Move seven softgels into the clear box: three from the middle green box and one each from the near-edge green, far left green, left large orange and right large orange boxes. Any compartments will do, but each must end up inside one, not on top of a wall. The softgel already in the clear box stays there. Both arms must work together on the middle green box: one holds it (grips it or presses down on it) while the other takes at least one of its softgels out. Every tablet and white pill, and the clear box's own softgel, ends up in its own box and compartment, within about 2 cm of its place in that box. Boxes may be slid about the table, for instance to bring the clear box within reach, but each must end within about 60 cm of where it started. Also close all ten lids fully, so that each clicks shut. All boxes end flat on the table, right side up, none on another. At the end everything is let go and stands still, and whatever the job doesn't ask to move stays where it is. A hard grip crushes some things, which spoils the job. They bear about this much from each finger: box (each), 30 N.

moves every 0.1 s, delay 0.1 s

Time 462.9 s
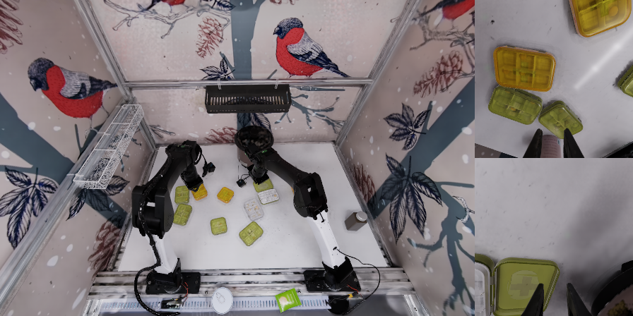C550 R523712384494597523449478583020 L448693362504600496565494424019

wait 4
R500504501500501500500
R501507502500503500500
R501513503499504499500
R501519505498505498500
R501523505498504498500
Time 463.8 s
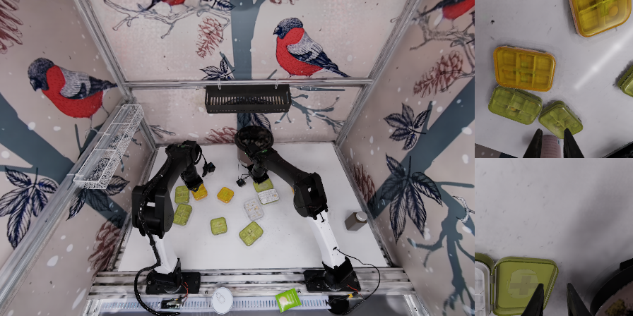C550 R523711385494597524450476584020 L448693362504600496565494424019

R501529504497503497500
R503534500495503496500
R503533500495503496500
R503527500496503497500
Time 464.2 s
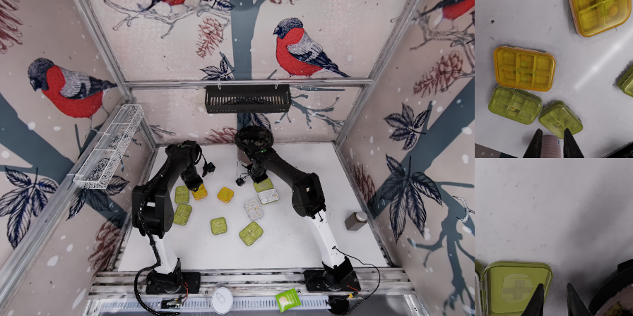C550 R522714386494597523451477584020 L448693362504600496565494424019

R504522499497502497500
R504520499497502497500
R504520499497502497500
R504520499497502497500
R504520499497502497500
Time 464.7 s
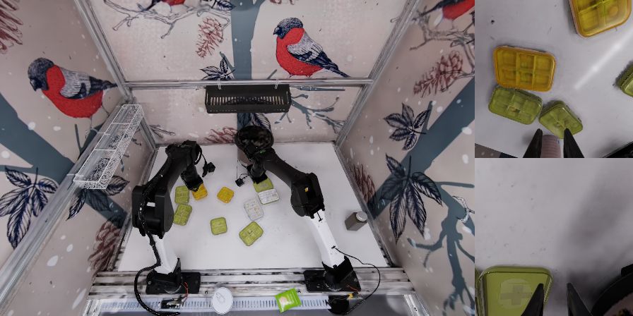C550 R522715386495597523451478584020 L448693362504600496565494424019

R504518499497502498500
R503512499
R502504500
R502504500
